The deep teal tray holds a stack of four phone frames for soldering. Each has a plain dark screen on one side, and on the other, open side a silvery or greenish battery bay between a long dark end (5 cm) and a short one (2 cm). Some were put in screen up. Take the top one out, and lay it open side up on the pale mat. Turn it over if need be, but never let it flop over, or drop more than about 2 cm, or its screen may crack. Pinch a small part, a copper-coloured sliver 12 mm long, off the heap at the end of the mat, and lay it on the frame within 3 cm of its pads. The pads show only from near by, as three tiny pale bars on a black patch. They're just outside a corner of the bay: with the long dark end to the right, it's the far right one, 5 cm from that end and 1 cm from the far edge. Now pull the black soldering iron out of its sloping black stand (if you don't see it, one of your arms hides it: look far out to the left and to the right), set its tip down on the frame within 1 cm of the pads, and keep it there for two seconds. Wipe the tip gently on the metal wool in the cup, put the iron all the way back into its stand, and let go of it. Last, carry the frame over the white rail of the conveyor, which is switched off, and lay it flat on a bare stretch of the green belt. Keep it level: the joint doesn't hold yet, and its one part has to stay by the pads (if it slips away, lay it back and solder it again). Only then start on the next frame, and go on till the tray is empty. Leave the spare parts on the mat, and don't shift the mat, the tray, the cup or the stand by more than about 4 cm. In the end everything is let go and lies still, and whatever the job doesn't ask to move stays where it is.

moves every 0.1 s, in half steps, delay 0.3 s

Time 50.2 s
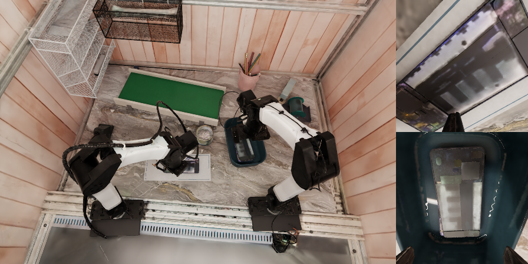C562 R551714353500600499599500510093 L476732332499600503576502435002

L498492500
L498492500
L500492500
L500492500
L502492502
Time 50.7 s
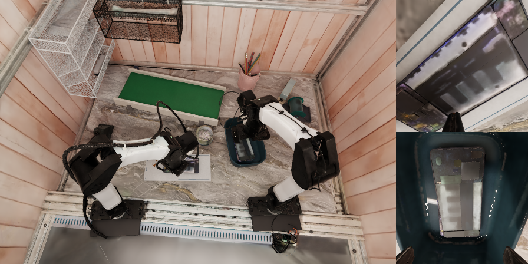C562 R551714353500600499599500510093 L476732332499600503576502435002

L504492503
L505494505
L505494505
L504496503
L502498504
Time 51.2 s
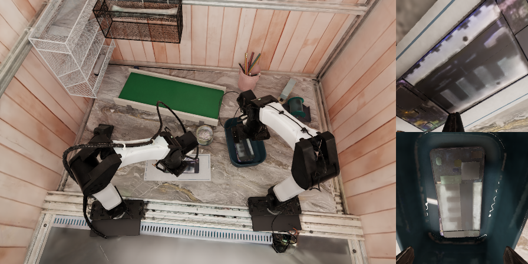C562 R551714353500600499599500510093 L476732331498600502576503435002

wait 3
L500506504500500500490
L501512508502502498499
L497518508500502500500
L495524507
L492524503
L488524500
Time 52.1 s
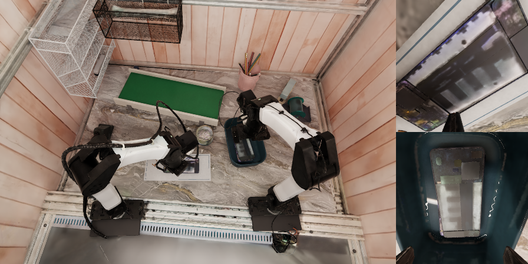C562 R551714353500600499599500510093 L476731332499600503576502435001

L486524498497500504514
L485524496497500506510
L485522496497500506507
L485522496497500506500
L486520498497500504500
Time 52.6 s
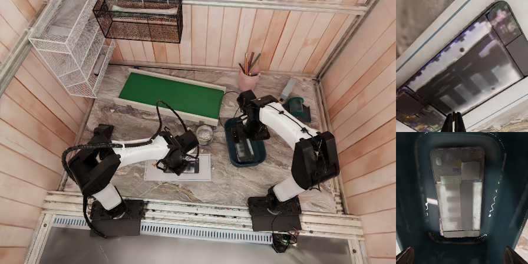C562 R551714353500600499599500510093 L477731333501600504576502435008

L490512499
L507482509502500498500
L520458518507500493500
L514426518509500491537
L504398518509500491537
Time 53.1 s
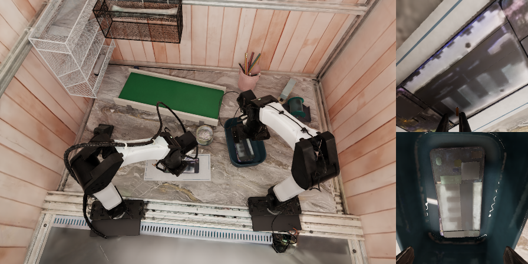C562 R551714353500600499599500510093 L476734332499600502576502435012

L470400516509496493520
L440416518509490495500
L419438516508488499500
L411456513506488499500
L408468510506490501500
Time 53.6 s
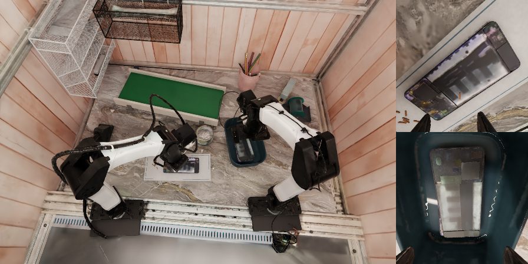C562 R551714353500600499599500510093 L476722336505600508577501437048

L408472510506492499500
L438478504
L440480506506498499500
L435480508506496497500
L417478514507492495500
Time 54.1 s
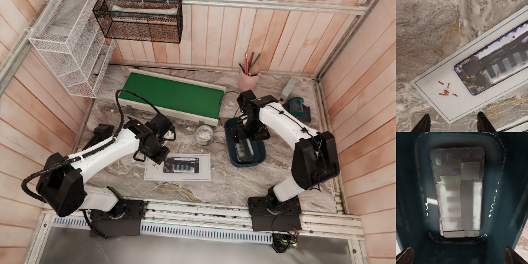C562 R551714353500600499599500510093 L458715341505599513584502446048

L443478509505496495500
L448478506505498495500
L447480509505498495500
L429476513507492493500
L450478506507496493500
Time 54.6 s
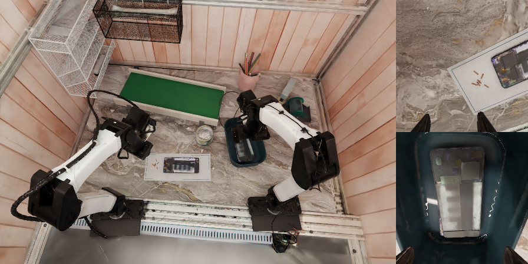C562 R551714353500600499599500510093 L444712344504598517589504454048

L454480506507498493500
L451480508507498491500
L433476514509492491500
L453478512509496493500
L458472517511498493500
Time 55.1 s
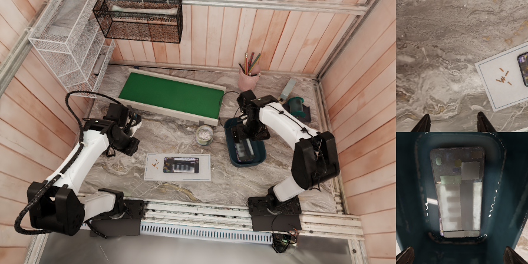C562 R551714353500600499599500510093 L430709348503598521592505462048

L453466524513498490500
L435462530515492490500
L453466528513496492500
L457470528513498492500
L451468530513496492500
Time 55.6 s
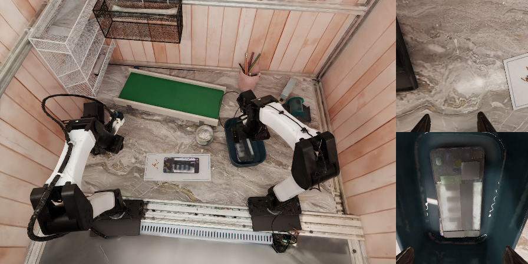C562 R551714353500600499599500510093 L415708349502597523596504473048

L432464535515492492500
L452468532515496494500
L456470534515498494500
L458470536518498496500
L448470539518494496500
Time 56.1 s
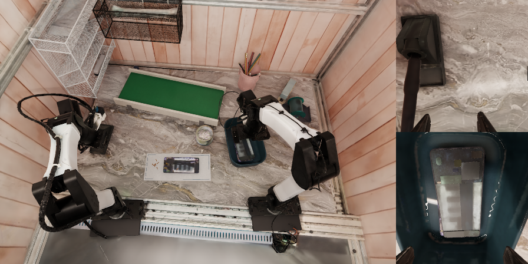C562 R551714353500600499599500510093 L400705353502596526598503483048

L454470538518496498500
L468472536516498498500
L482482534516502498500
L492490531514502498500
L498496529512502497500
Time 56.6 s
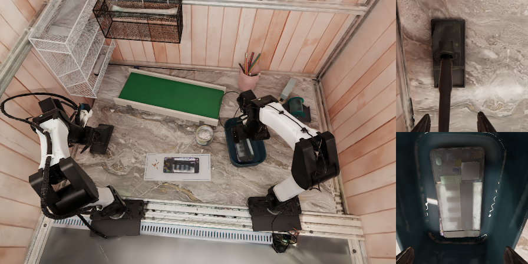C562 R551714353500600499599500510093 L390704355501596529599502489048

L499500526512502497500
L501504524510502497500
L501506524510502497500
L503508522509502495500
L504504520509502495500
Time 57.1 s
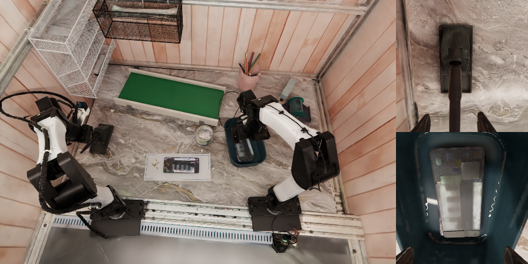C562 R551714353500600499599500510093 L387705358501595531599502490048

L506498515509502495500
L506492515510502497500
L506492513508502497500
L508492513507502495500
L507492511507502495500
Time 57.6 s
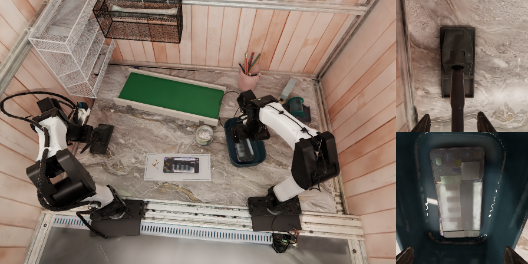C562 R551714353500600499599500510093 L386707359501595531599502490048

L507492511505502495500
L505494507
L503494506
L500496504
L499496504
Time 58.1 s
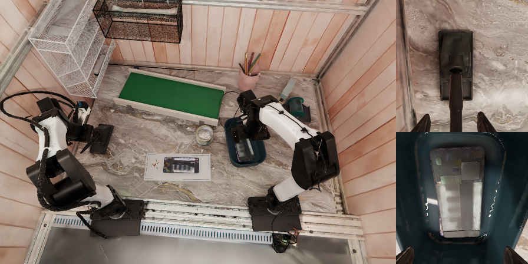C562 R551714353500600499599500510093 L387707360503594533599501489048

L498496502
L498496502
L498496502
L498496502
L498496502
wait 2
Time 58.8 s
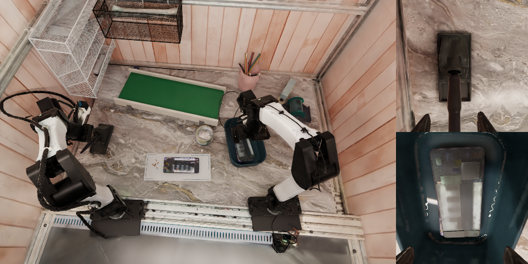C562 R551714353500600499599500510093 L388707360504594534599500489048

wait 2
L498522496502498502500
L497540494
L497544494
L498542498
L497536504
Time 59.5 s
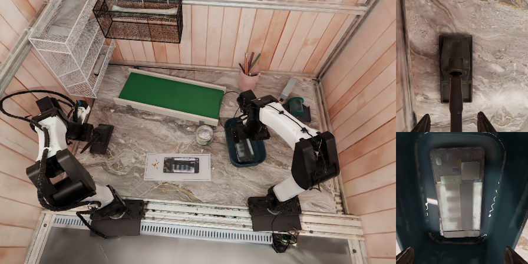C562 R551714353500600499599500510093 L387707361503594535599501489048

L499540504
L500534500
L502528500
L502526500
L506530499
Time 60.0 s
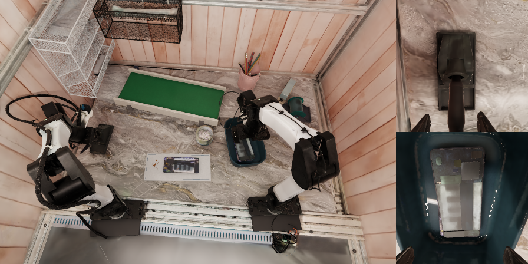C562 R551714353500600499599500510093 L387713361503593536599501489048

L506532497
L506532497496496499500
L506528497
L505522495
L505518493
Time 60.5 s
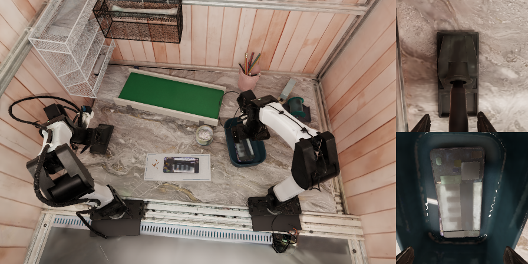C562 R551714353500600499599500510093 L387717362502593536599502489048

L505514491
L507514491
L507514491
L505512491
L499506494
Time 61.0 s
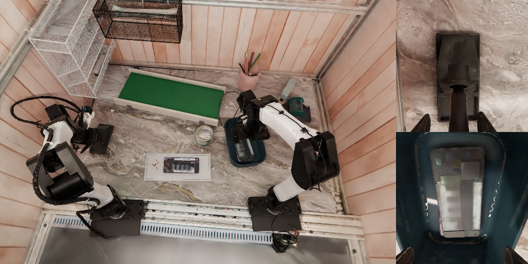C562 R551714353500600499599500510093 L387718363503593536599501490048

L498502496
hold
hold
hold
hold
